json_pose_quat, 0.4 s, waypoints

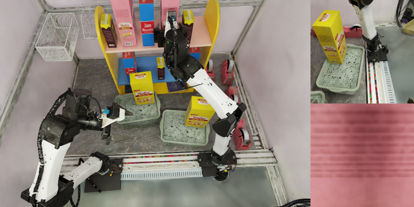R 465 -70 499, 100 -4 0, -4 -100 1, 86. L 74 113 404, -3 -91 -40, -100 5 -3, 87. Camera -155 24 992, 47 -2 -88, -7 -100 -2
{"right": {"position": [0.465, -0.070, 0.499], "rotation": [0.018, 0.708, -0.011, 0.706], "gripper": 0.086}, "left": {"position": [0.074, 0.113, 0.404], "rotation": [0.387, 0.572, -0.612, 0.384], "gripper": 0.087}}

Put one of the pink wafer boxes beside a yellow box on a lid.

{"right": {"position": [0.470, -0.069, 0.500], "rotation": [0.021, 0.709, 0.000, 0.705]}, "left": {"rotation": [0.388, 0.572, -0.612, 0.384]}}
